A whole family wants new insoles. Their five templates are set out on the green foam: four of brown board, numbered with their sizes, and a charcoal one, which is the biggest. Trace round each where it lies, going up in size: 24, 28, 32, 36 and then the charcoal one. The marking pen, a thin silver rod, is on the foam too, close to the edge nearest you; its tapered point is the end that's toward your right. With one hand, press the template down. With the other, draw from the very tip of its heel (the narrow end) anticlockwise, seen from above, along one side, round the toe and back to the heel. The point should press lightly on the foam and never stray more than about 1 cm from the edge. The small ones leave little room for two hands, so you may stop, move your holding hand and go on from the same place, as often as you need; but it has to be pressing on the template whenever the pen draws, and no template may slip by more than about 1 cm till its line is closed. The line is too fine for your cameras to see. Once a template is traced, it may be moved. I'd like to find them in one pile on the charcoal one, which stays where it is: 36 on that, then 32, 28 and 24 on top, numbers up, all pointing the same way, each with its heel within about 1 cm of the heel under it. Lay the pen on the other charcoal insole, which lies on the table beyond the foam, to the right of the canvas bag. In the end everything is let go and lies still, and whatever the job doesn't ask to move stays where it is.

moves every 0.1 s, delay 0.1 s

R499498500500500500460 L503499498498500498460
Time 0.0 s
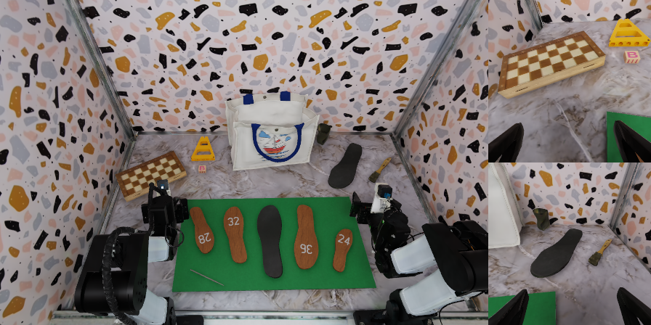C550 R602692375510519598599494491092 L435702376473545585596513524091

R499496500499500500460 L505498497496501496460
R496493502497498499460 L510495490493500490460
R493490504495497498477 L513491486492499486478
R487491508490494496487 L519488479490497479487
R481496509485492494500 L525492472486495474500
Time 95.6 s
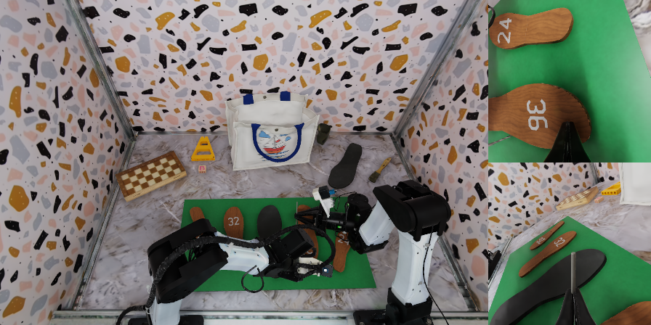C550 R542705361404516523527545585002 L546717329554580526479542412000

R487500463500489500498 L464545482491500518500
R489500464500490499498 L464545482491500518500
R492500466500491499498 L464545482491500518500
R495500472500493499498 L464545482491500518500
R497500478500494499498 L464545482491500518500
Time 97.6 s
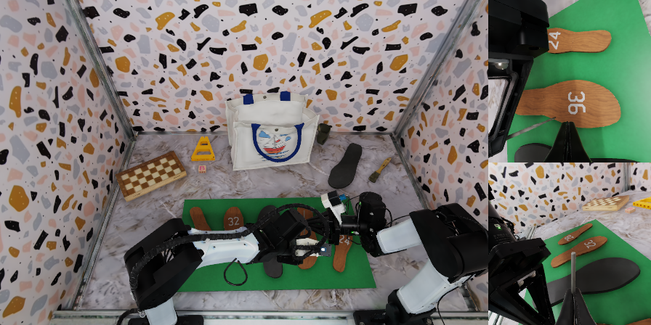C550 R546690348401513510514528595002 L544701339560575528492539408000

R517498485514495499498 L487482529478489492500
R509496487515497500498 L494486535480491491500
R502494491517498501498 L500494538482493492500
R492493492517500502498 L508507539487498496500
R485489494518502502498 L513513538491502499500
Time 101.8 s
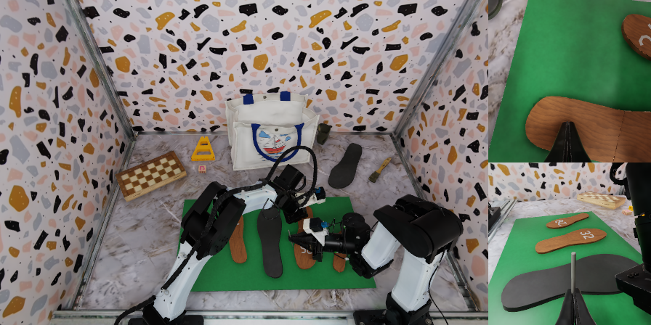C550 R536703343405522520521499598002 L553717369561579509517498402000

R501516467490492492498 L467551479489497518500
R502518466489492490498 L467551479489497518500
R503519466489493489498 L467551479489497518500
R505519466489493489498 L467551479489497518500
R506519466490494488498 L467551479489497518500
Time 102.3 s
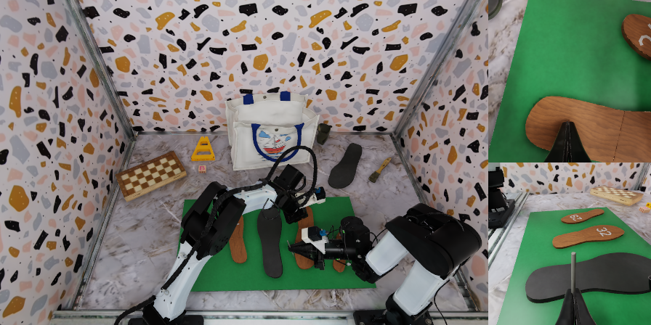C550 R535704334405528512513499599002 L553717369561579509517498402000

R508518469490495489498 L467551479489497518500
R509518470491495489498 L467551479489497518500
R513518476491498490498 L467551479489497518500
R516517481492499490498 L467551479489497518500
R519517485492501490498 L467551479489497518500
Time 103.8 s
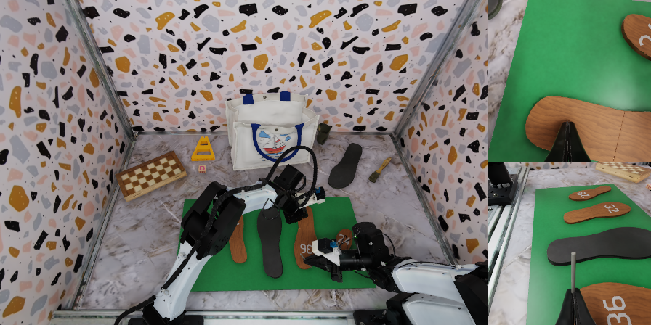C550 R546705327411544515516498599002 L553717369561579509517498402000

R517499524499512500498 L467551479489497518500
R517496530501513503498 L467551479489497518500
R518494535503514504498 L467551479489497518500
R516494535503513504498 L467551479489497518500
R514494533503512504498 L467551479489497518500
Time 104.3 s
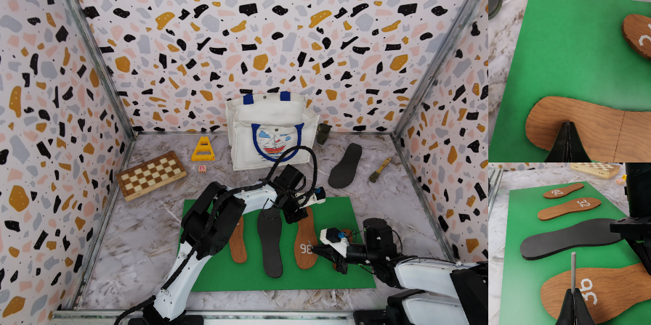C550 R553705336414542529531498595002 L553717369561579509517498402000

R511496527502510504498 L467551479489497518500
R509497523502508503498 L467551479489497518500
R507498515501506501498 L467551479489497518500
R506500510499505500498 L467551479489497518500
R503495506499503500498 L467551479489497518500
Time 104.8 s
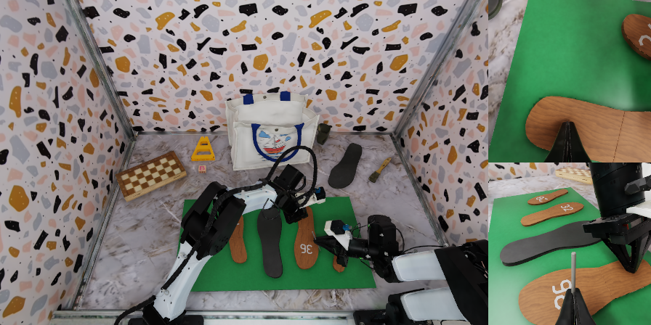C550 R555704342414538535537498593002 L553717369561579509517498402000

R500489504499501502498 L467551479489497518500
R501483503498501501498 L489514495498499506500
R501478502 L510476510507500493500
R500478502 L511469511507500493500
R499484499498500501498 L511464512508500492500
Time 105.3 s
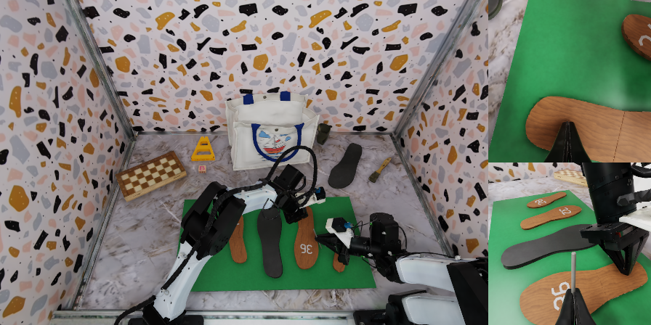C550 R555699342415537537538496592002 L554716370561578510517499402000

R499492499497500501498 L505474507505500496500
R499494500 L498488501502499500500
R499493503 L497490500
R499492504 L497490500
R499492504 L498489501
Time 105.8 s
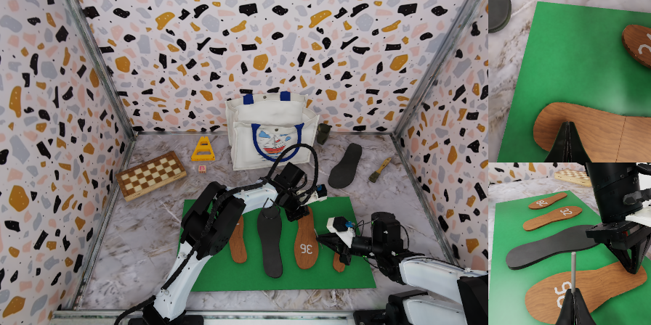C550 R556699341415539536539499592002 L554715371562578511517500402000

R498491504 L498489501
R498491504 L498489501
R499493503 L498488501
R499497501 L498489501
L498490501
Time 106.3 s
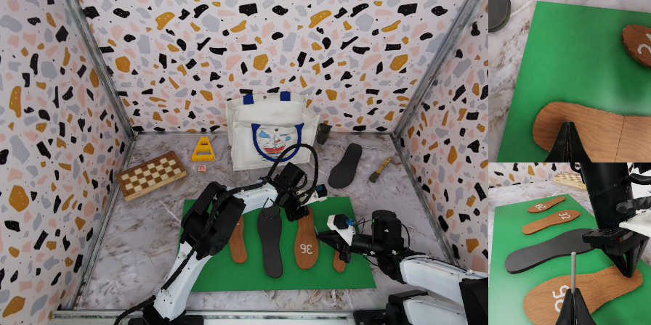C550 R555697342415537537539499592002 L554714371562578511517500402000

L498493501
L498499500
L498504499
L498505499
L499503499
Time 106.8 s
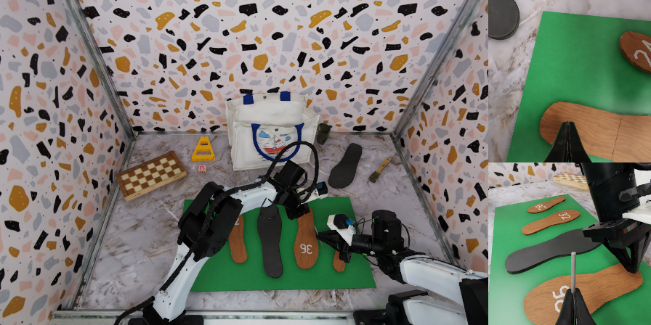C550 R555697342415537537539499592002 L554711371563577513518502402000

hold
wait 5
R502501494499496500498 L499500499500502500500
R505503488497492501498 L498499497500503501500
R510501483495489504498 L495498493500504502500
R513497481494487506498 L492495489499505502500
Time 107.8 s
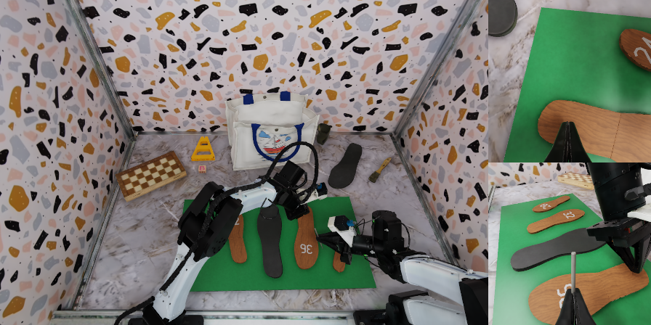C550 R556698340413537533536501593002 L554712371562578512518501402000

R512490480494484508498 L491490486500506502500
R508485478494483510498 L491484485501508502500
R507484479494484510498 L493482487501509502500
R506486478494486510498 L493484487501509502500
R506488478493489509498 L493489486500509503500
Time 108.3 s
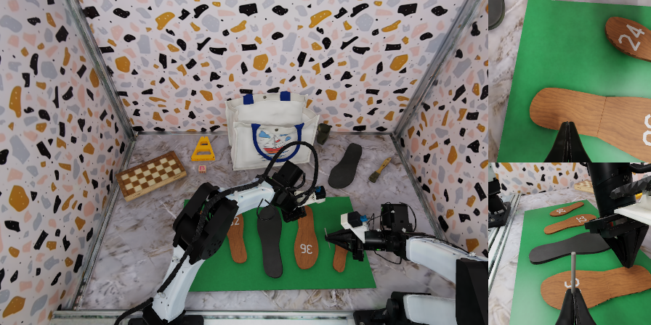C550 R561693339406531516520507598002 L549710366558581508512501401000

R506487479493490509498 L493490485501510503500
R506487480492492508498 L493490485501510503500
R506487483492492508498 L493490486502510503500
R506489484490494507498 L493492487503510503500
R505490485488495507498 L492494487504511504500
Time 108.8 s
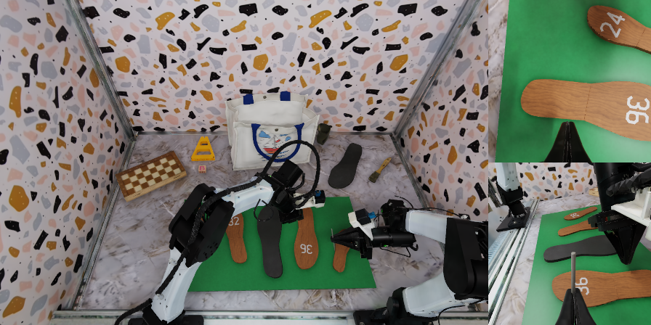C550 R564692337403526504508513599002 L547708362555584504503503400000

R507489492484500508498 L494493488508513502500
R508488499481505509498 L495491488512515500500
R503489503483508510498 L498489489515515497500
R496490503486509510498 L502487493518515494500
R495493508487509509498 L507487497520513491500
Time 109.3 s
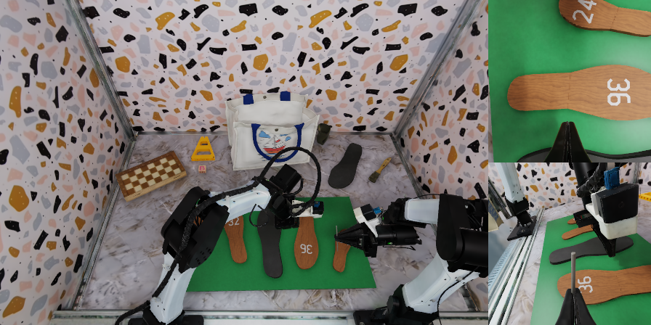C550 R566691338402519505510525596002 L543707356554584503488512401000

R496496513489510507498 L509489499521511489500
R496496515492509505498 L510490500520509489500
R495496513494507504498 L512489502519507489500
R494496512495506502498 L514487504518506489500
R494498512496505501498 L514486505517505490500
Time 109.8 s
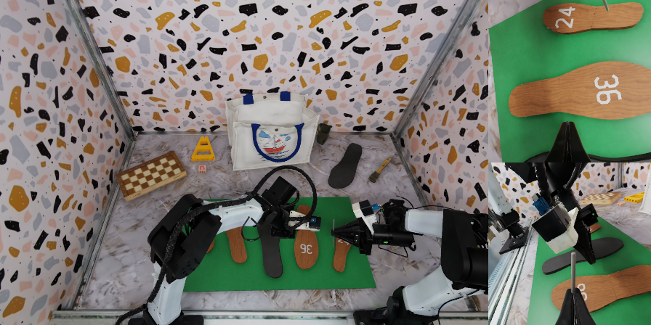C550 R565691342402517513517529594002 L543708352560579511480528406000

R493498511497505501498 L514486505516504490500
R493498512498505501498 L514487505516504490500
R493503511497505500498 L514490505516503490500
R494507512497506499498 L515492504515503490500
R494510513498507498498 L515497503514503490500
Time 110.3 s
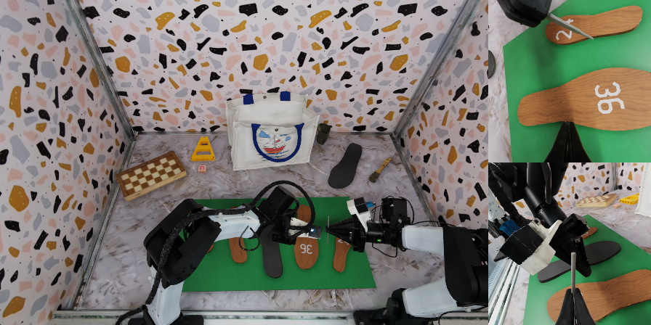C550 R561691345402515516520531593002 L546708350567572518479542412000

R493513512498508497498 L515500502513503490500
R491513509498507497498 L515503502511503491500
R490510508498506497498 L516507502509503492500
R496515505494506498498 L515509503507503495500
R502521502489507498498 L511512502505502497500
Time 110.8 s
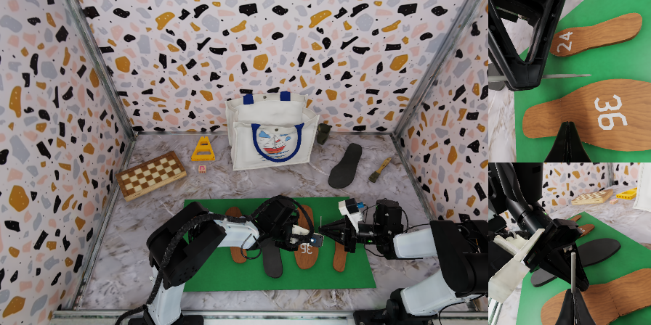C550 R557695346403517519524533591002 L549709348573564523480553417000

R505519501490506498498 L507509502503501498500
R505514501493505498498 L505506502503501499500
R504507502497504498498 L504506503
R504506501497504498498 L503507502
R504506501497503498498 L503507502
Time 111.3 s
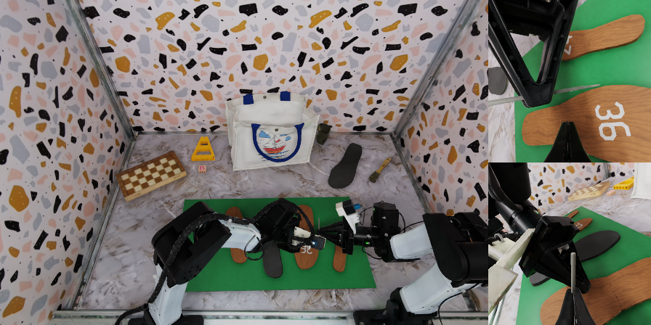C550 R557699346404519520526539588002 L551710348575562524480555419000

R503506501497503498498 L503507502
R503505500497503499498 L502506502
R502504500 L502503502
R502503500 L502500502
L501499501
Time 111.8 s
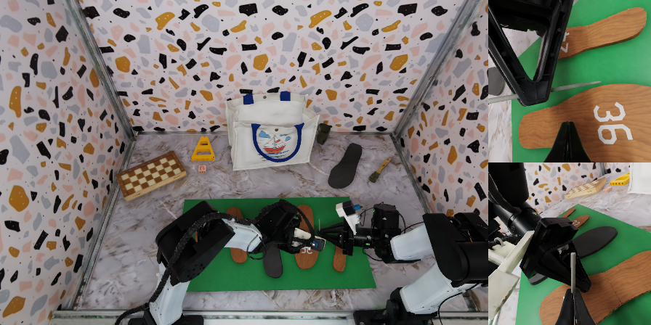C550 R558701346405521522529542586002 L552712349574562524479556420000

hold
hold
hold
hold
hold
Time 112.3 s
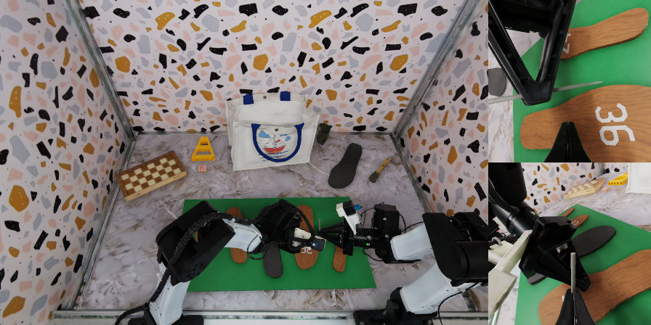C550 R558701346405521523530542586002 L552712349575562524479556420000

R500501500 L499504500499500500500
R499502500 L499508499498500501500
R500504499 L498512498
R500505499499500500498 L497513498498500502500
R501505498 L496512497498499502500
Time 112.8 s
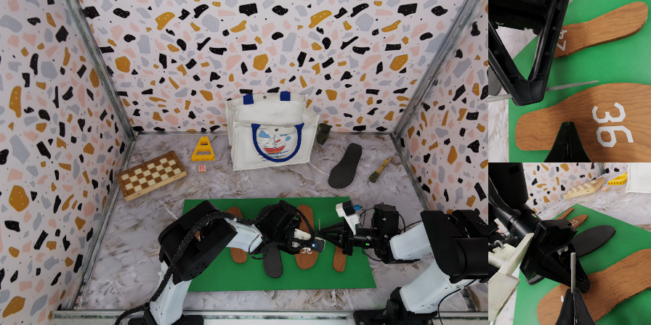C550 R558702347405521523530542586002 L551715349574563523478555419000

R501506498 L495512496497499502500
R501506498499501500498 L488521492495499506500
R500506497 L482531488492499510500
R501505497499501500498 L475539483490498514500
R501505498499501499498 L467550478487498518500
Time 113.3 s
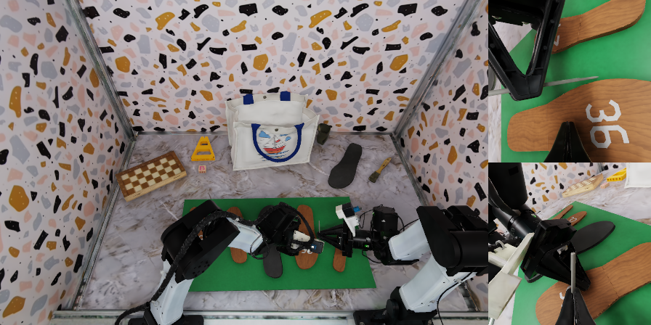C550 R558704346405522523530543585002 L551717348573564523478554419000

R502508499498502498498 L463554476485498520500
R504512500496503497498 L460558473484498522500
R506508507499505498498 L460558473484498522500
R507501515503507499498 L461558473484498522500
R508500518504509500498 L461558473484498522500
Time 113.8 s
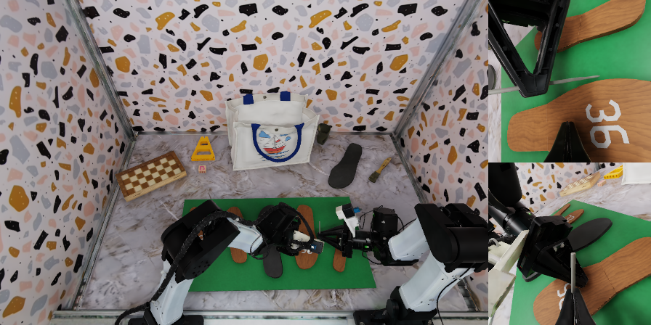C550 R559705347406522524532545583002 L551717348573564523478554419000

R508499519505509501498 L461558473484498522500
R507498521505509501498 L461557473484498522500
R507496524505509501498 L461558473484498522500
R506497525505509501498 L461558473484498522500
R505498526504510501498 L461557473484498522500
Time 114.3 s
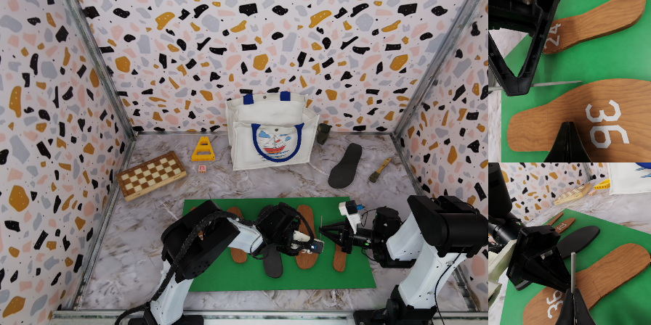C550 R561705352407518532537545582002 L551717348573564523478554419000

R503500529502510501498 L461558473484498522500
R502502534501511500498 L461558473484498522500
R501504538499511499498 L461558473484498522500
R499506538498510498498 L461557473484498522500
R501507537497510498498 L461557473484498522500
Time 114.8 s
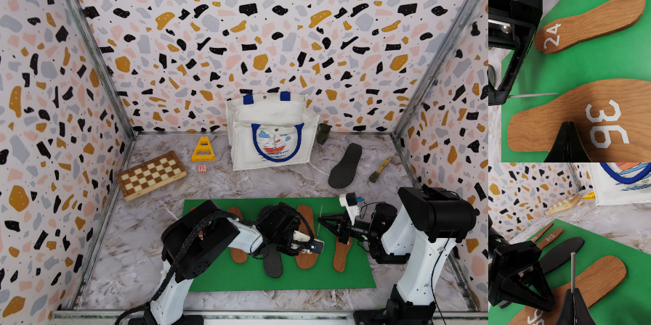C550 R561705361409515539541545579002 L551717348573564523478554419000

R503508535497510498498 L461558473484498522500
R504509534496509498498 L461558473484498522500
R504509534496509498498 L461557473484498522500
R504509534495508498498 L461558473484498522500
R503510534495508498498 L461558473484498522500
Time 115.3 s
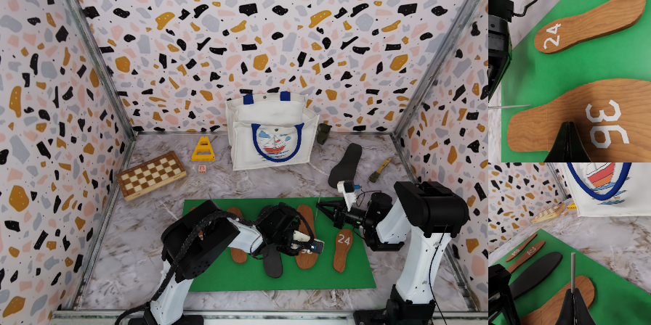C550 R562705376413515547549545575002 L551717348573564523478554419000

R501510530495506498498 L461558473484498522500
R499510527495505499498 L461557473484498522500
R495510521495503499498 L461557473484498522500
R491510516496501499498 L461557473484498522500
R490510512496500499498 L461558473484498522500
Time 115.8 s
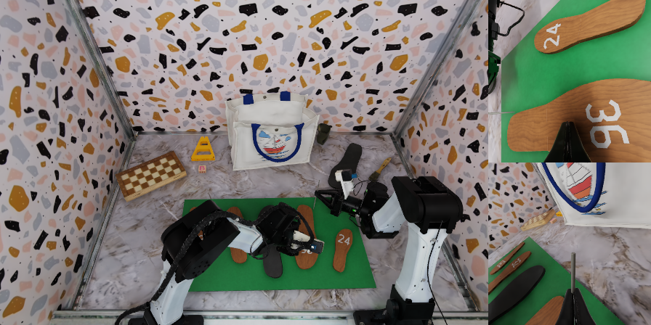C550 R563705386415516551552545573002 L551717348573564523478554419000

R489510509496499499498 L461558473484498522500
R488510507495499499498 L461557473484498522500
R487511506495499499498 L461557473484498522500
R486511504495499499498 L461558473484498522500
R486511503495498499498 L461558473484498522500
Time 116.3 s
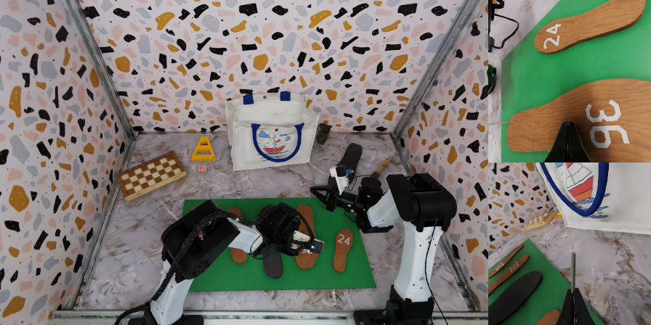C550 R559705389414516549550545574002 L551717348573564523478554419000

R486511502495498499498 L461557473484498522500
R485512501495498499498 L461557473484498522500
R484512499495498499498 L461558473484498522500
R484512498495498499498 L461557473484498522500
R488508498496498499498 L461557473484498522500
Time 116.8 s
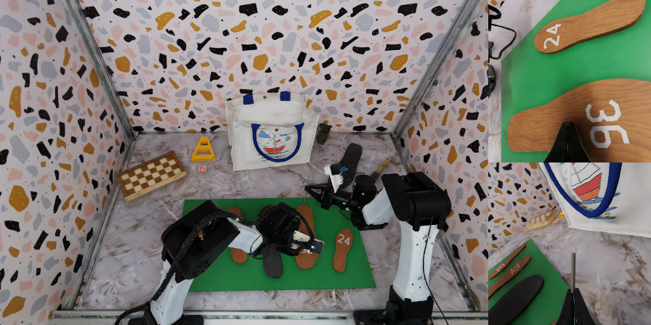C550 R555705391413515546548546575002 L551717348573564523478554419000

R492505499497499499498 L461557473484498522500
R495496500499499499498 L461558473484498522500
R496487502502499500498 L461557473484498522500
R496482500501500500498 L486517489493500507500
R496477499500500499498 L511477504503501493500
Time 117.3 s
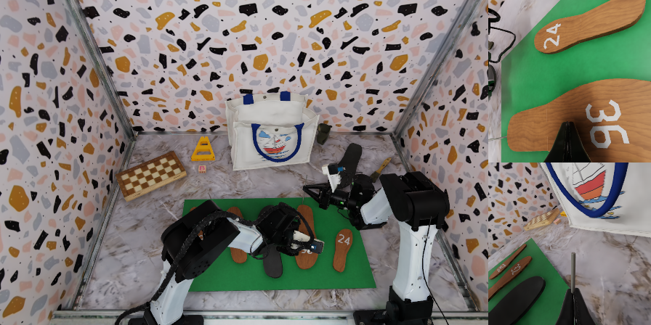C550 R553705391412516545547546575002 L551717348573564523478554419000

R496473497502499499498 L512471505503501492500
R496474495504497500498 L512465506504501492500
R493477482506493500498 L505458509505501493500
R490478469507490500498 L497451511506501494500
R486476454511485498498 L484452512498499497500
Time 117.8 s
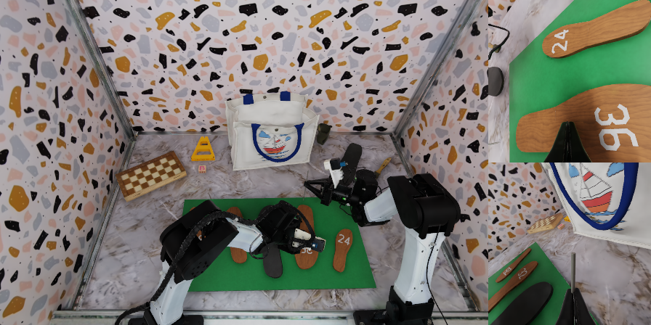C550 R553698389412515545546545577002 L552713349575561525479557421000

R483474446516482497498 L472459512490497500500
R477479431521477494498 L458468513475491503500
R474486419524475493498 L450475508462487504500
R465488410528471494498 L449483508457483503500
R460488408530468497498 L450490507456479503500
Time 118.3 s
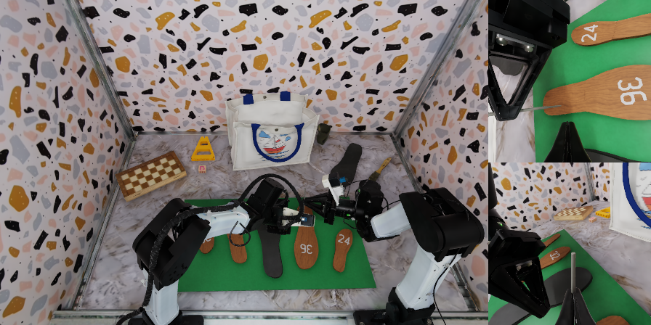C550 R546691365404513526529528591002 L541700358572566522489543410000

R451488411529464501498 L459500509465478503500
R447488415527461505498 L469505513473477503500
R448489423524460508498 L479514512481478501500
R453492428521460509498 L484521513485479499500
R462502444515468507498 L486527510488481500500
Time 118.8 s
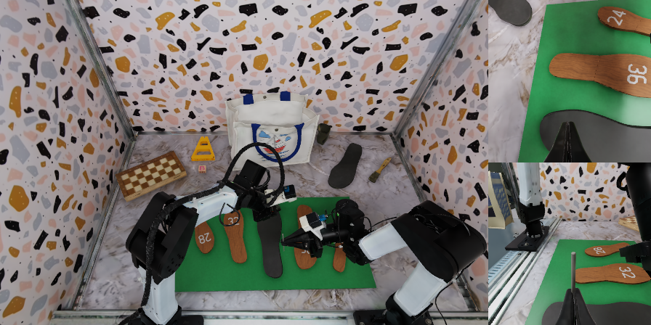C550 R526689331402510480480501598002 L528700365566573519514512402000

R468508456511474505498 L487530507490483500500
R482519470505485500498 L489528503492488501500
R492525480501493496498 L490524500494491501500
R501523491499498495498 L492514501496494500500
R504520497497501495498 L493507501498496500500
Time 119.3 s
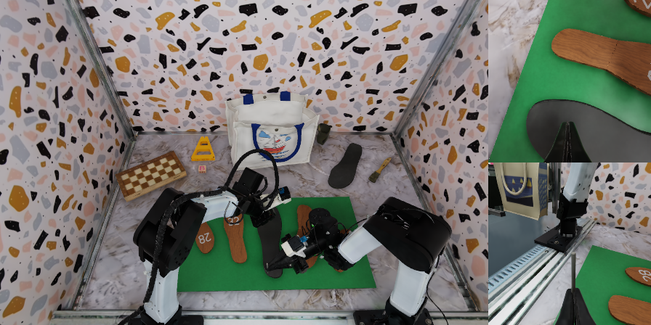C550 R516694317411511456455493589002 L526711366562576520528503404000

R504514498498501496498 L494503502498497500500
R502509498499501497498 L494502502498497500500
R501505499 L494503501498497500500
R501504499 L494503501498497500500
R501504499 L494503500
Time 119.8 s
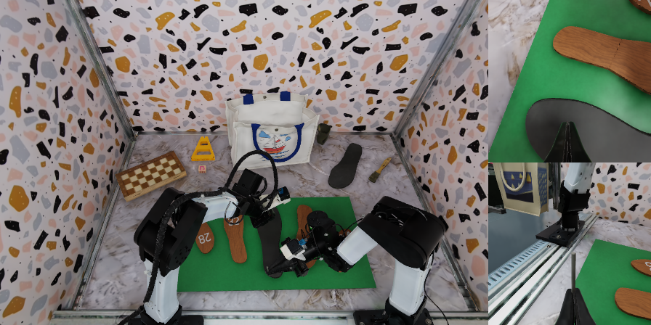C550 R516698316411513456455496589002 L525711366561576521530502405000

R501504498 L496502499
R501503499
R500502499
hold
hold
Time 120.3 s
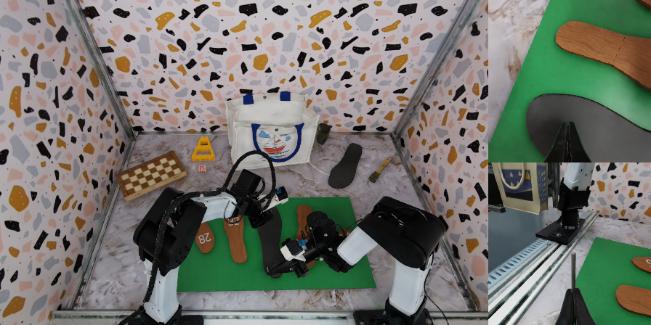C550 R517699316411514457456496590002 L524712366561576521532501405000

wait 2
R501501500499500500498 L499503499500500501500
R501503500 L498507498499500502500
R501504500499501499498 L497511497
R501505500 L497513497498500502500
R501505501 L496516496498500503500
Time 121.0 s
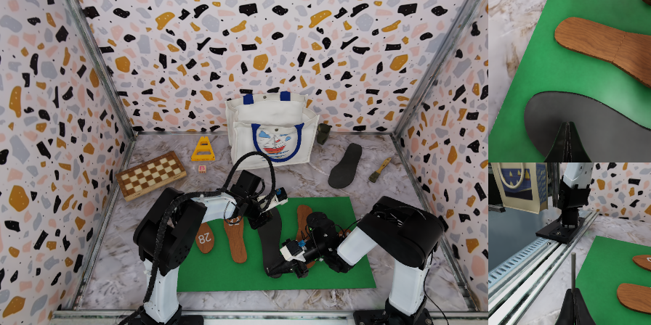C550 R517699316411514457456497590002 L523713366560577521532501405000

R501505501499501500498 L496516497497500503500
R501505502 L492520493496500505500
R502505502 L489524489494499507500
R501504503500501500498 L484527484492499509500
R502504503 L480533479489499512500
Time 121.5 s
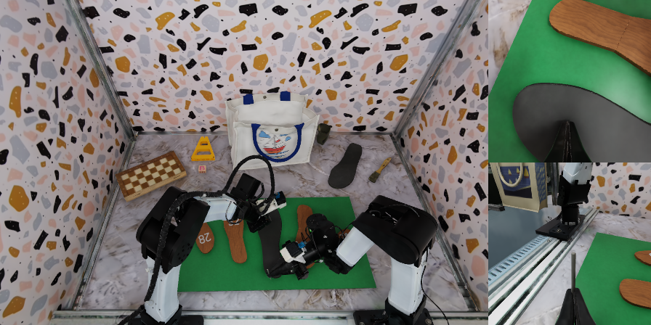C550 R517702315411515457457499590002 L522717364558579519532499405000

R503508503498502497498 L477536477488499513500
R504513503496504495498 L475539474486499514500
R507512500496503494498 L476538474486499514500
R510508497497503494498 L476538474486498514500
R513508497498503494498 L476537474486498514500
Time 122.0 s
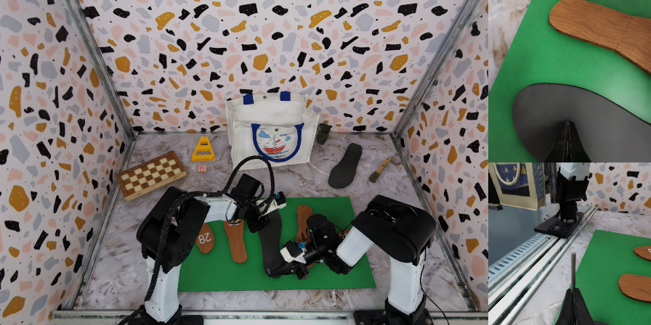C550 R518703316410516459458499591002 L522717364558579519532499405000

R514508497498504493498 L476537474487499514500
R513508499498504494498 L476537474487499514500
R513508500498504494498 L476538474487499514500
R514507502498504494498 L476537475487499513500
R515507503498504494498 L476536475487499513500
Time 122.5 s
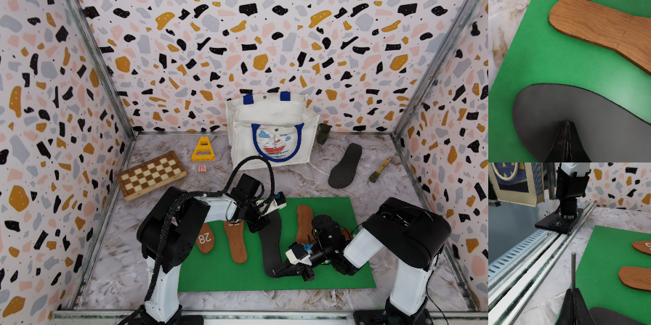C550 R522703316410519462461499592002 L522718364558579519532499405000

R515505507499505495498 L476536474487498513500
R514504511500506497498 L476536474487498513500
R510502518500507498498 L476536475487499514500
R506501524500508500498 L476536474487499514500
R503499529500509501498 L476536474487499514500
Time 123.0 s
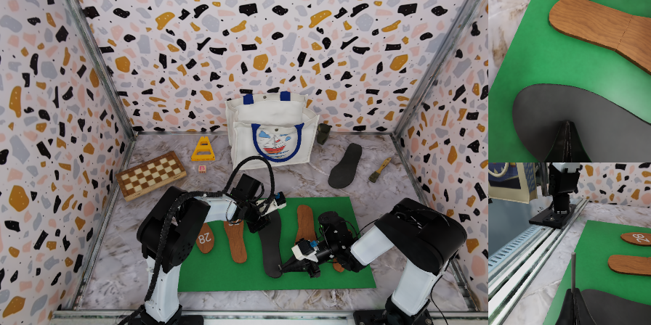C550 R527703320408521468467499594002 L522718364558579519532499405000

R500497534500511503498 L476536475486498514500
R498496539500511504498 L476536474486498514500
R498496542499512505498 L476536475487499514500
R497496544499513505498 L476536474487499514500
R497496543499512505498 L476536475487499514500
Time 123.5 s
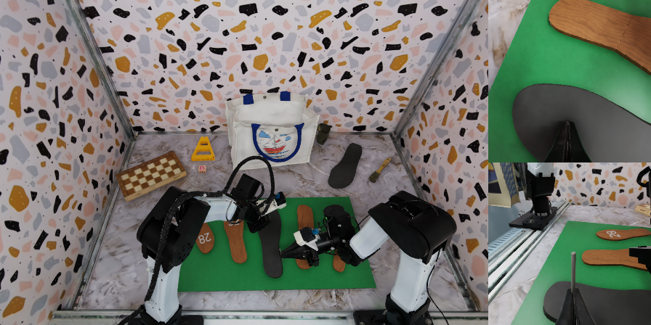C550 R527703333404517480479499598002 L522718364558579519532499405000

R498497541499512505498 L476536475487498514500
R499499542498512504498 L476536474486498514500
R502501538498511503498 L476536475487499514500
R504503535498510501498 L476536475487499514500
R505503529498509500498 L476536474487499514500
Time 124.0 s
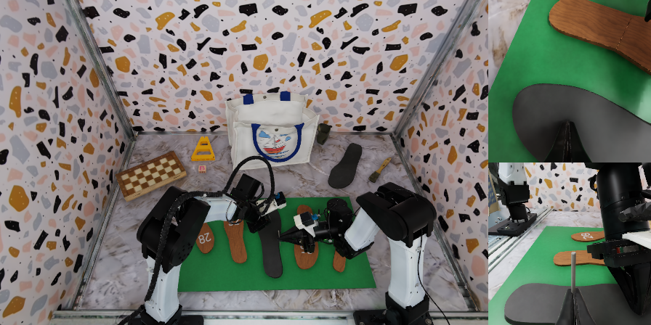C550 R527703345401511490490499599002 L522718364558579519532499405000

R505504524497508499498 L476536475487498514500
R503502516497506499498 L476536475486498514500
R502500511498504499498 L476536475487499514500
R500494505499501500498 L476536475487499514500
R499488501500498502498 L476536474487499514500
